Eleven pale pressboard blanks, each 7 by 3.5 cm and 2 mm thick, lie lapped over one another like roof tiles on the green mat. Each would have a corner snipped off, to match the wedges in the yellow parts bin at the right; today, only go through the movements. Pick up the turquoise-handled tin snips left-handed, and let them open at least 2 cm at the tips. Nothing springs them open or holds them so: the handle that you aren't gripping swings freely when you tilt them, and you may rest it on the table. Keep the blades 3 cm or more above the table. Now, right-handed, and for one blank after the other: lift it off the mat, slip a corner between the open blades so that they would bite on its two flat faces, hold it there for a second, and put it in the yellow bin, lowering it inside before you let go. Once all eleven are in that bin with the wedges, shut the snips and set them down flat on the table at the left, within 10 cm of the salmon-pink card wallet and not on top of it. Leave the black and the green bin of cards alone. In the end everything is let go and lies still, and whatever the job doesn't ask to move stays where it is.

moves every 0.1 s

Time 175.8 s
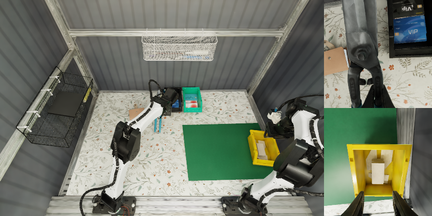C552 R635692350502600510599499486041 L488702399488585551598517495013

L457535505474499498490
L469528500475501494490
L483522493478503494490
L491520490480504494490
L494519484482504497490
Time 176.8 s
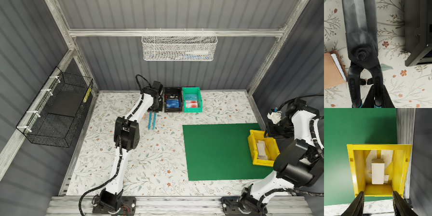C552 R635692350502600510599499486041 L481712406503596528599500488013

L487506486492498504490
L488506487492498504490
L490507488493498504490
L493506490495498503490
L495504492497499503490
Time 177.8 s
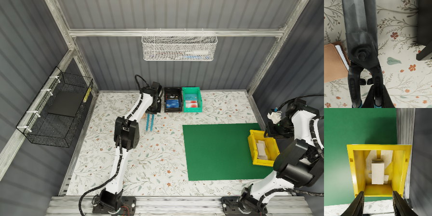C552 R635692350502600510599499486041 L477714402499598521599504489013

hold
L502497500
L502496501
L502496501
L501497501
L501496501
L501506501
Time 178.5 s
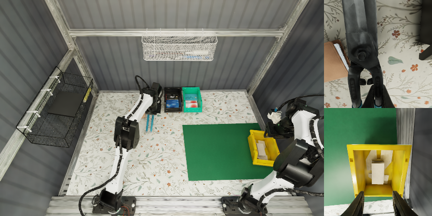C552 R635692350502600510599499486041 L477715402498598521599504490013

L502514501
L501513501
L501509503
L503503507504500498490
L503504507504500498490
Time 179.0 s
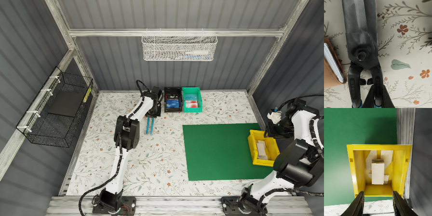C552 R635692350502600510599499486041 L477723401498598519599504490012

L502503504503500498490
L502500503
L502499503
L503498504
L502501503
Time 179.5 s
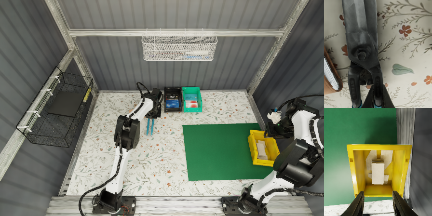C552 R635692350502600510599499486041 L477725402498598521599504490013

L502502502
L502503501
L502503500500500499514
L502503500500500499509
L501502500500500499507
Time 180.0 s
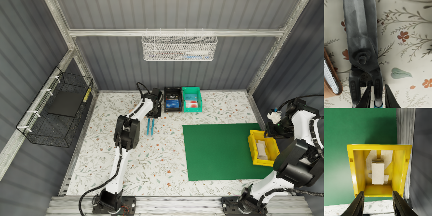C552 R635692350502600510599499486041 L477725403499597524599504491022

L500503496
L500504493496501500500
L500505491496501500500
L500505491496501500500
L500505493496501500500
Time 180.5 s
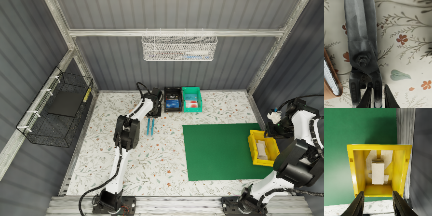C552 R635692350502600510599499486041 L477725404499597525599504491021

L500504494497501500500
L500503496
L501503498
L501502498
L501502499
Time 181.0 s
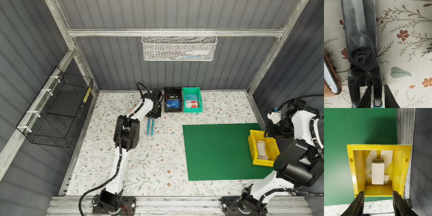C552 R635692350502600510599499486041 L477725403499597523599503490021

L500502499
L499502499
L499502500
hold
hold
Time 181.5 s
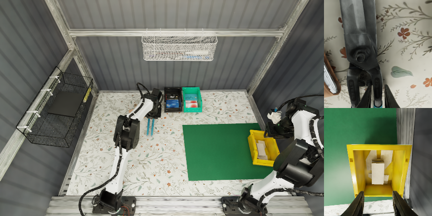C552 R635692350502600510599499486041 L477726402499597522599503490021

hold
L501496501
L502493501
L502486500
L502478501
L502467495
L502459487
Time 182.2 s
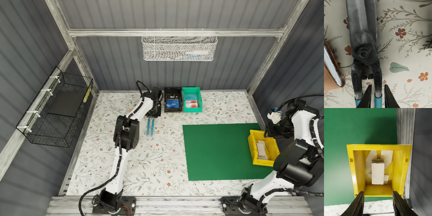C552 R635692350502600510599499486041 L477721401499598522599503490021

L501455481
L501453478
L500469483
L498487488
L498501493497498501500
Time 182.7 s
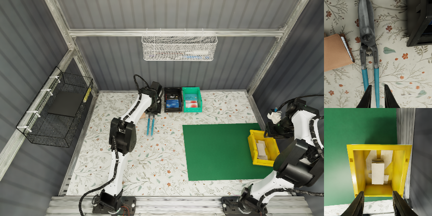C552 R635692350502600510599499486041 L478707397501597525599502488021

L498506495497498501500
L498505497498498501500
L499505498
L499505498
L499505499
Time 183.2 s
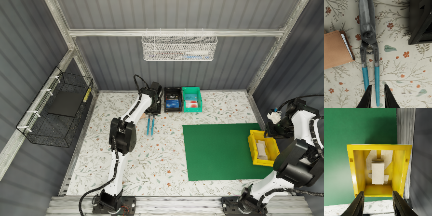C552 R635692350502600510599499486041 L478707396500597523599503489021

L499504499
L500503500
L499503500
L500503500
L499503500
L500503500
L500503500
L500502500
L500502500
L500502500
L500502500
L500502500
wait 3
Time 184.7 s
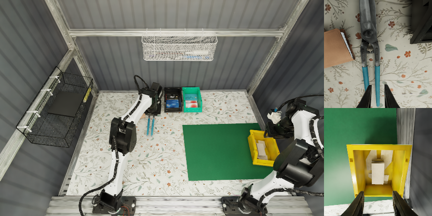C552 R635692350502600510599499486041 L477708396499597523599503490021

hold
hold
hold
hold
hold
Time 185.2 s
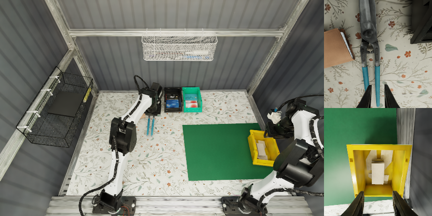C552 R635692350502600510599499486041 L477708396499597523599503490021

hold
hold
hold
hold
hold
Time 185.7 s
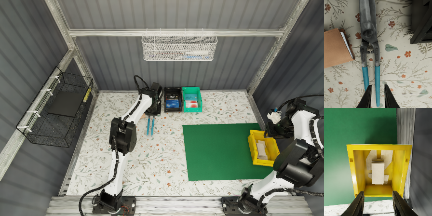C552 R635692350502600510599499486041 L477708396499597523599503490021

done
